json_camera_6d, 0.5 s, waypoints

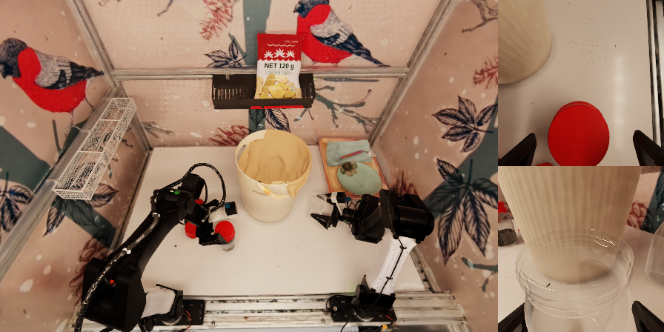R 274 160 937, -90 -26 35, 42 -69 59, 93. L -90 208 784, 58 51 64, 8 74 -66, 90. Camera 889, 0 -64 -77
{"right": {"position": [0.274, 0.160, 0.937], "rotation": [-0.091, -0.674, -0.733, 0.421, -0.693, 0.585], "gripper": 0.093}, "left": {"position": [-0.090, 0.208, 0.784], "rotation": [0.813, -0.436, -0.386, 0.085, 0.744, -0.662], "gripper": 0.090}}

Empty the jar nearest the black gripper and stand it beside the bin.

{"right": {"position": [0.274, 0.160, 0.938], "rotation": [-0.090, -0.677, -0.730, 0.426, -0.689, 0.587], "gripper": 0.094}, "left": {"position": [-0.086, 0.218, 0.806], "rotation": [0.819, -0.432, -0.377, 0.103, 0.758, -0.644], "gripper": 0.090}}
